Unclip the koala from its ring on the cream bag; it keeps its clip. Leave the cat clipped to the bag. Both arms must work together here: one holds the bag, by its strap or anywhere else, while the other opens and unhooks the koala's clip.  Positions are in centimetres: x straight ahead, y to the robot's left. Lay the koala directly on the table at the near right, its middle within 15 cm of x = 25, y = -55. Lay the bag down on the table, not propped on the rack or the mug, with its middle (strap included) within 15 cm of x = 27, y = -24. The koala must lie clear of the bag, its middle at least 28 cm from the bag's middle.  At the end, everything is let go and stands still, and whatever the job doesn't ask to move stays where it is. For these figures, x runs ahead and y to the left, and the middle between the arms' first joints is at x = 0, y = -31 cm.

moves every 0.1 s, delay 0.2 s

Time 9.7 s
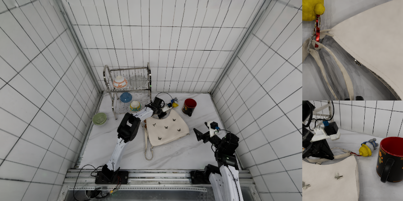C551 R574675339453521586588500548093 L529720390559574531536509407004

R528500509 L499485482487493496497
R526499508 L498484482487493496497
R524496508503496499500 L499478475483491495497
R524492507505494498500 L499471471481489493497
R521489506507495497500 L500472474484491493498
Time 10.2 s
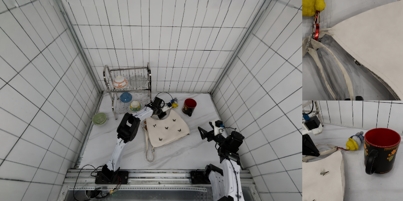C551 R583678342457524587590505544093 L528719388558576528541502409003

R509492503506495497500 L500468472482490491498
R496494498505495497500 L500464472479488490498
R494492498505496497500 L498459470476486488498
R496494499504497498500 L499454468475485486498
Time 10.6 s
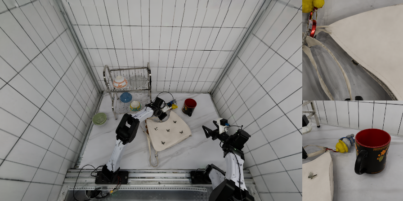C551 R590677344455523586589504545093 L528717382556580522550489414003

R497496499503498499500 L500452466474485485498
R498497499 L501453465473485485498
R499499499 L501454465472485486498
L500454465471485486498
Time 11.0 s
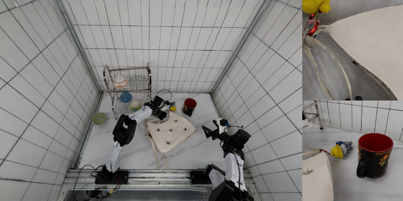C551 R589675344454521586588501547093 L526709375557581515561471426003

R500502500 L499452466471486486498
R500503500 L499449467472485485498
R500503500 L498445469472485485498
R500503500 L498442470473485485498
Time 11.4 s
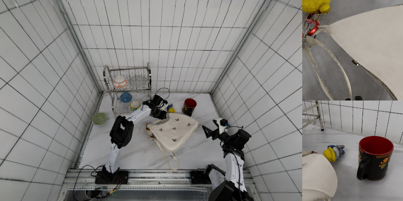C551 R589675344453520586588500548093 L525702367560580505569452446002

R500503499 L497442471472485484498
R500503499 L497441472472485484498
R500503499 L495438475473485484498
R500503500 L493436476473485484498
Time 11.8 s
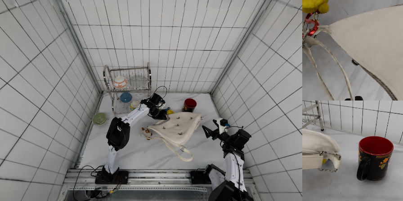C551 R589675344453520586588500548093 L524693360564577497572438469002

L493434477474485484498
L493432477474485483498
L493431477474485483498
L493430478474486483498
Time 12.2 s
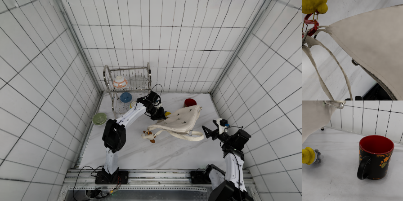C551 R589675344453520586588500548093 L522684355569572491572430497002

R487498495501498499500 L493433479476487483498
R473495489503496499500 L493435480477488484498
R468494487504495499500 L494442481481490485498
R467493486503496500500 L493442482482491485498
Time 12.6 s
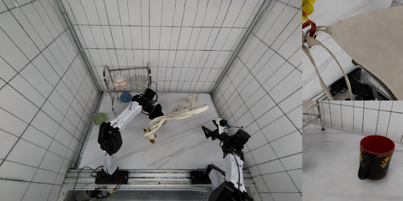C551 R587675343452520585587499549093 L519672351575565488565428525002

R468495488502497501500 L492441482482491485498
R471498490500498502500 L492443484484492485498
R471499489500498502500 L492440483485492484498
R471498489500499501500 L491439482484492484498
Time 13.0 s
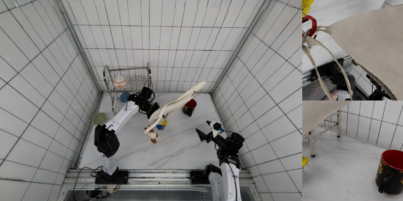C551 R573671337445514582582491557093 L516665348579559486558433546002

R474499490500500501500 L492441482486493484498
R474498491500500500500 L490441482485492485498
R474499492500502500500 L490440482485492485498
R477499493500502500500 L490443483486493485498
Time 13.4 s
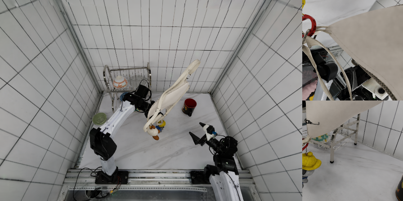C551 R561668332437510577576488564093 L514657346583554487549438562002

R478498493501503500500 L489443480487494485498
R479497496502505499500 L487444476488494485498
R480497496502504499500 L487447475490495486498
R479495496503505499500 L491456479494498487498
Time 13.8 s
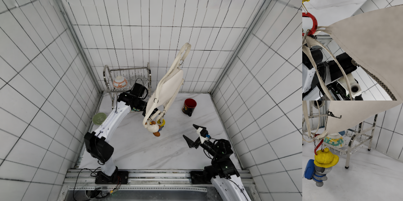C551 R549667326431509572571486569093 L511648344587548489539447576002

R482492499504506500500 L495468484496501489498
R480490499505505500500 L498478489497502490498
R492489505505507501500 L498482491499503491498
R495486506506508502500 L499482492500503491498
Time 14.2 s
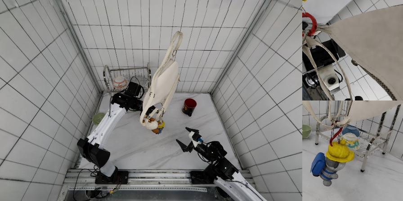C551 R538668321426510567565483574093 L508641340590544491532451581002

R494484504506506503500 L499480492502503491498
R490484500506503503500 L499480493502503492498
R491485501506503503500 L500482493503503493498
R494484502506503503500 L501486495503503494498
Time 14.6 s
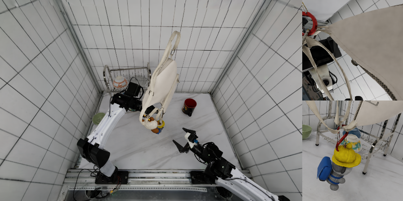C551 R533668320427510568566481573093 L508640340590542490531453583002

R495485502506503503500 L501492498502502497498
R495486502505503503500 L501498500
R494486501505502502500 L500501502
R494486500504501502500 L500502502
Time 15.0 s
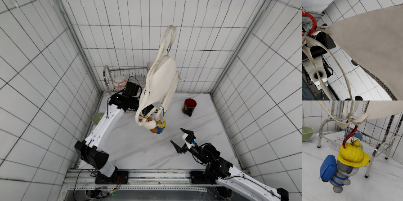C551 R530667319427508568566480573093 L508636338592536489530449581002

R496486501504502502500 L500502502
R499485502504502503500 L500502502
R500484502504502504500 L500502502
R501483503504502504500 L500502502
